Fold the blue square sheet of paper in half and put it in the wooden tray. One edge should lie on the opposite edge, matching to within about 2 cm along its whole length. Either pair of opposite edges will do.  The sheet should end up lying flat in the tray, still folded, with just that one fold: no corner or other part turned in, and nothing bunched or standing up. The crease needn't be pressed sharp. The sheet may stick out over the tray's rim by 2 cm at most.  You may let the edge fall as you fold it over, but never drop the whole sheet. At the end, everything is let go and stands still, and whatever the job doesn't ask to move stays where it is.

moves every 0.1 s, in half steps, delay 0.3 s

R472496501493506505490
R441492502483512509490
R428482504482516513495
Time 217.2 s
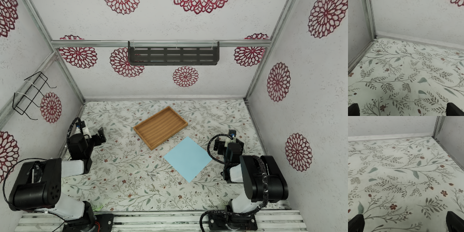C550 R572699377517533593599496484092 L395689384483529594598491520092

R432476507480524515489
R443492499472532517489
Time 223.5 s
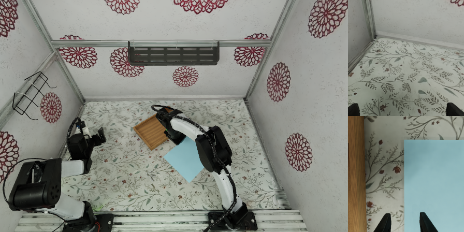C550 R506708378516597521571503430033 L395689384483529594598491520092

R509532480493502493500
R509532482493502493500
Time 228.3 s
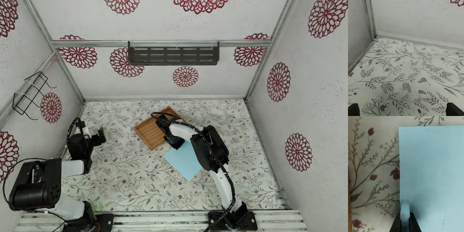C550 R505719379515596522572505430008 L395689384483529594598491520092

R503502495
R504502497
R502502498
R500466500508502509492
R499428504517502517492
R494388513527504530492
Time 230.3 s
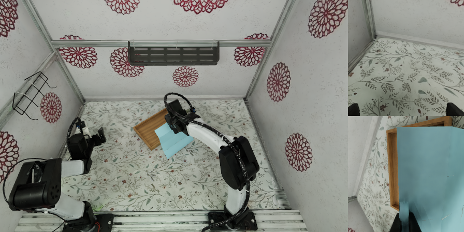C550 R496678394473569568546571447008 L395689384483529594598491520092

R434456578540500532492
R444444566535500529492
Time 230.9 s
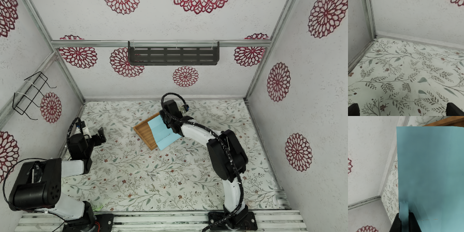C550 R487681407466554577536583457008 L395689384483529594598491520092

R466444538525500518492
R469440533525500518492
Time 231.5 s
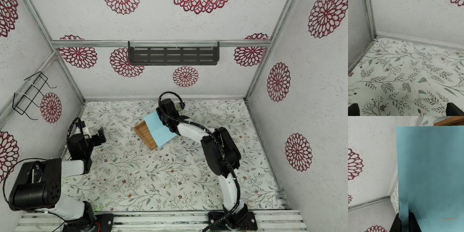C550 R481681412463548580531587463008 L395689384483529594598491520092

R480440524523502515492
R483438521521502515492
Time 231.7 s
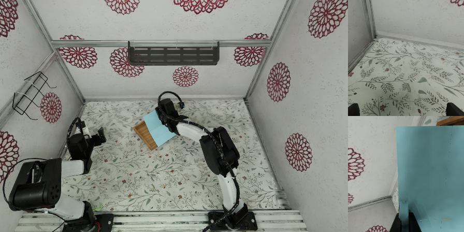C550 R480681413462547580531588463008 L395689384483529594598491520092

R485436519521502515492
R485438519520502513492
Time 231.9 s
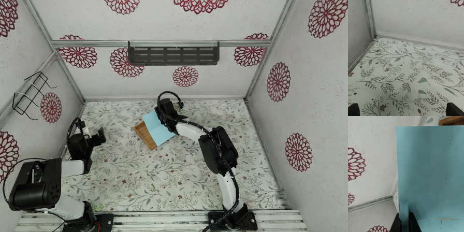C550 R480681414462546580530588464008 L395689384483529594598491520092

R485438519520502513492
R487438518520502513492
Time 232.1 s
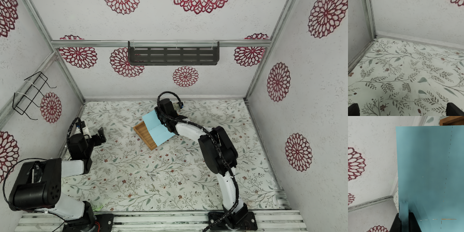C550 R479681414462546580530588464008 L395689384483529594598491520092

R487438518520502513492
R487438518520502513492
R487438518520502513492
R487438518520502513492
R487442518518502513492
R490454514516502510492
R495472507509500507492
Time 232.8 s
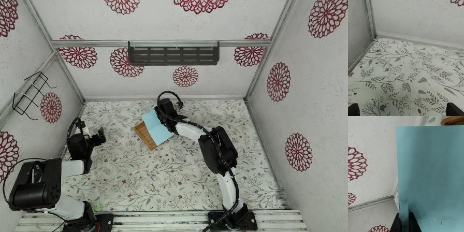C550 R479680415462544581529589465008 L395689384483529594598491520092

R497484505507500505492
R499488504
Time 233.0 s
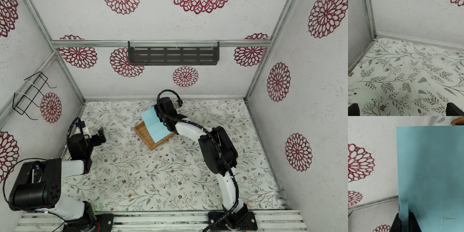C550 R478676416461540583526591468008 L395689384483529594598491520092

R498488502
R498490502
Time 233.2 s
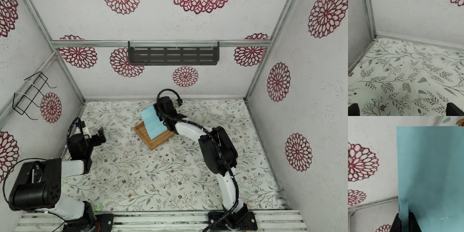C550 R478675416461538583526592470008 L395689384483529594598491520092

R498492502
R500492502
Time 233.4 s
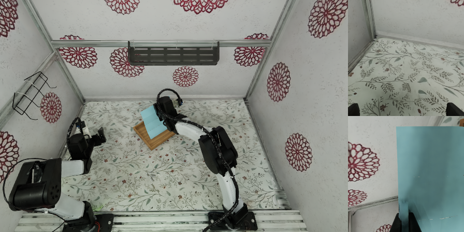C550 R478674416460538584525592470008 L395689384483529594598491520092

R500492502
R498492502
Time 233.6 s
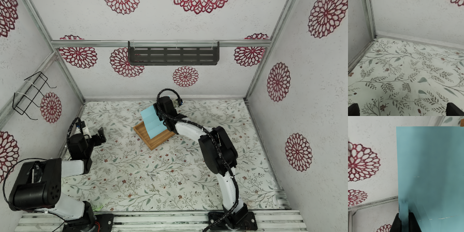C550 R478674416460538584525592471008 L395689384483529594598491520092

R500492502
R500492502
R500492502
R500492502
R485512519505500503492
R471532533507500507492
R464552542510500509492
R464562538510500509492
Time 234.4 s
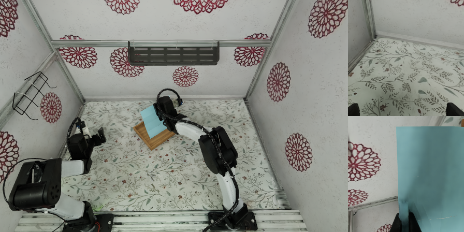C550 R477674417460537584525593471008 L395689384483529594598491520092

R474556527512500510492
R479540522514500512492
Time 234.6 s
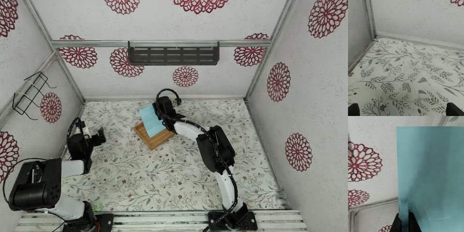C550 R475676420460535585523593473008 L395689384483529594598491520092

R490530512512502510492
R500534502509502507492
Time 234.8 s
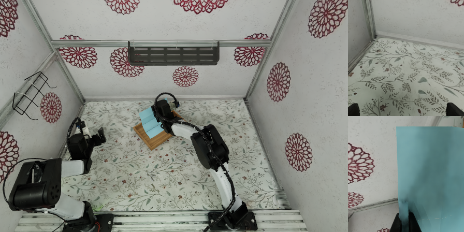C550 R473685422459535584523593473008 L395689384483529594598491520092

R514534484505502505492
R523540470
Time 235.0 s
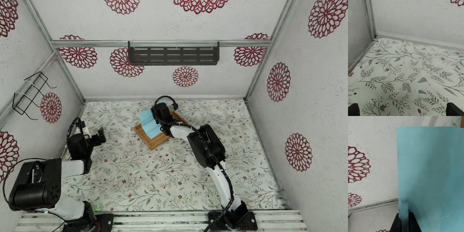C550 R472689423458532585521595475008 L395689384483529594598491520092

R520532474
R518510477
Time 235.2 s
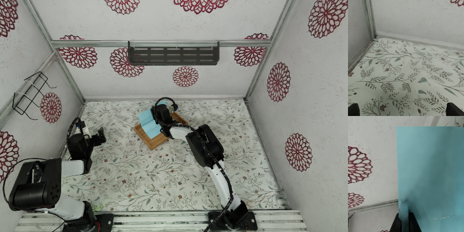C550 R471690424458529586519596478008 L395689384483529594598491520092

R517492479505500503492
R520492476
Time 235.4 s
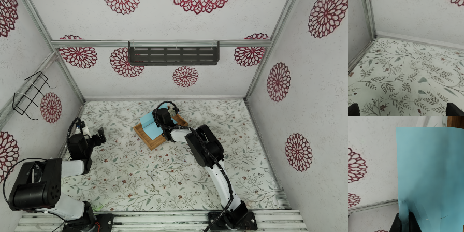C550 R474698421459531586520595476008 L395689384483529594598491520092

R515480481505500503492
R512464486509500505492
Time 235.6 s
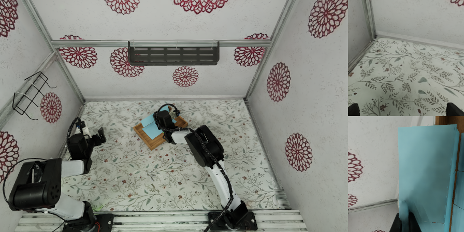C550 R475699420459531586520595476008 L395689384483529594598491520092

R510454488509500507492
R514456486509500507492
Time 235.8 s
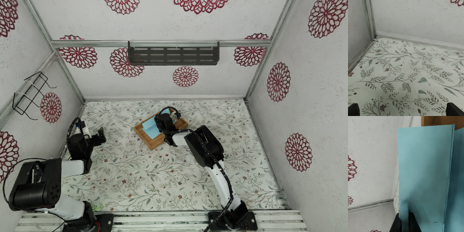C550 R476704418459533585522594474008 L395689384483529594598491520092

R514460486509500505492
R514464486507500505492
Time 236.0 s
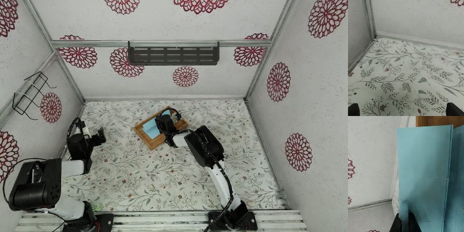C550 R477703417459532585521594475008 L395689384483529594598491520092

R512466488507500505492
R511464490507500505492
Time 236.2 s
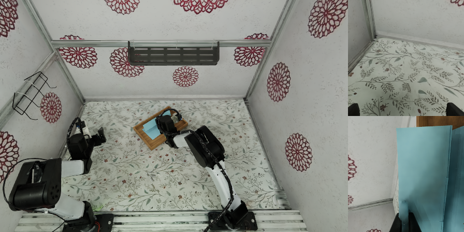C550 R477703416459532586521595475008 L395689384483529594598491520092

R507462495507498505492
R505460495507498505492
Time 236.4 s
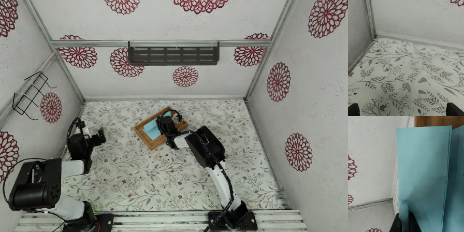C550 R478703415459531586521595475008 L395689384483529594598491520092

R503458495507498505492
R501462496505498503492
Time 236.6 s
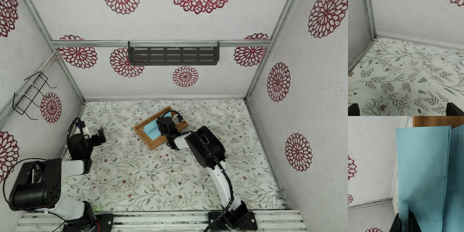C550 R479704415459531586520595475008 L395689384483529594598491520092

R501462496505498503492
R503462495
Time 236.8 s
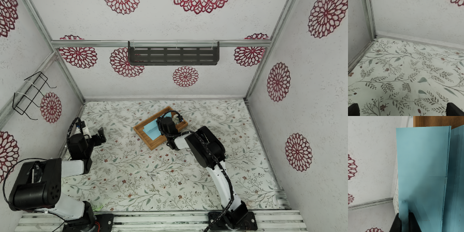C550 R478704415459531586520595476008 L395689384483529594598491520092

R501464496
R501464496
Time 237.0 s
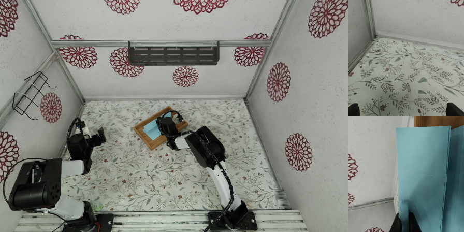C550 R478703415459530586520595476008 L395689384483529594598491520092

R501464494
R501464496
R503464495
R503464495
R501464496
R501464494
R501464496
R503464495
R503464495
R501464494
R503464495
R501464496
R503464495
R501464496
R501464494
R503464495
R503464495505498503520
R503464495505498503520
R501464496505498503516
R501464496
R501464496
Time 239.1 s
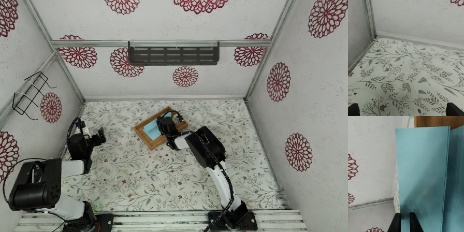C550 R478703415459530586520595476019 L395689384483529594598491520092

R501464496
R515454479500498498505
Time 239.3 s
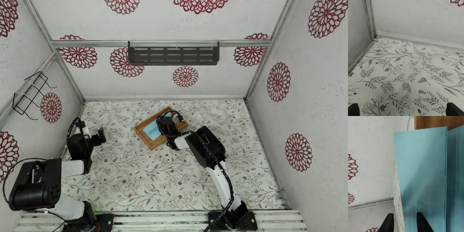C550 R478703415459530586520595476027 L395689384483529594598491520092

R529450465493498493505
R542454448481498483512
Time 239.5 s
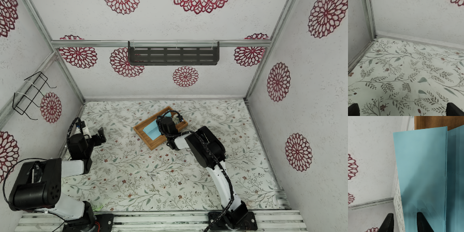C550 R478703415459530586520595476027 L395689384483529594598491520092

R548470445471498474509
R547496452469498473505
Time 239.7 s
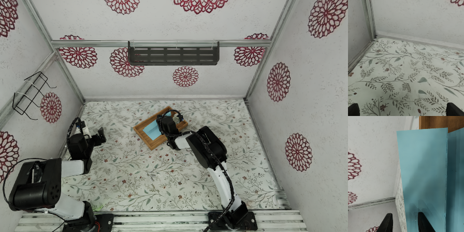C550 R479699413459530586519595477030 L395689384483529594598491520092

R547520454467498471514
R545540456467500473514
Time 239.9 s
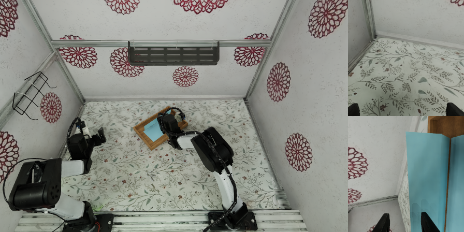C550 R482690409459532585521594475040 L395689384483529594598491520092

R544546458469500473507
R537538464474498478500
